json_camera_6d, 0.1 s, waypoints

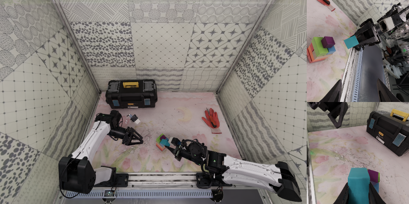R 85 241 712, -79 -17 59, 50 -74 45, 29. L -71 203 677, 92 37 16, 14 8 -99, 55. Camera 903, 1 -63 -78
{"right": {"position": [0.085, 0.241, 0.712], "rotation": [-0.360, -0.644, -0.674, 0.497, -0.744, 0.445], "gripper": 0.029}, "left": {"position": [-0.071, 0.203, 0.677], "rotation": [0.379, -0.925, -0.022, 0.136, 0.079, -0.988], "gripper": 0.055}}

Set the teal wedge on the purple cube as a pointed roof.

{"right": {"position": [0.110, 0.235, 0.730], "rotation": [-0.258, -0.802, -0.539, 0.704, -0.538, 0.464], "gripper": 0.019}, "left": {"position": [-0.071, 0.202, 0.674], "rotation": [0.380, -0.925, -0.004, 0.129, 0.057, -0.990], "gripper": 0.055}}
